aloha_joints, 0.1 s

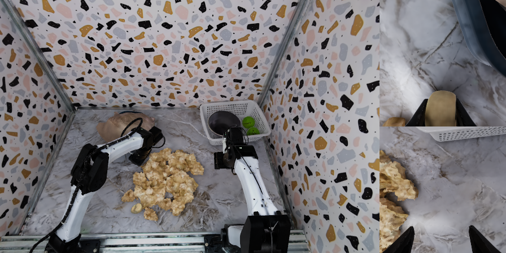R joints 0 73 61 -55 0 0, 287 -306 164, 38 -1 -92, -1 -100 1, 66. L joints -36 135 108 -67 -22 -98, 388 101 27, 16 34 -93, 88 -47 -3, 31. Camera -130 -106 930, 63 -6 -78, -5 -100 4
[-0.637, 2.352, 1.876, -1.176, -0.380, -1.713, 0.35, -0.007, 1.276, 1.058, -0.963, -0.004, 0.003, 0.73]

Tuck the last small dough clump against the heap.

[-0.666, 2.354, 1.851, -1.146, -0.337, -1.758, 0.33, -0.007, 1.276, 1.058, -0.963, -0.004, 0.003, 0.72]
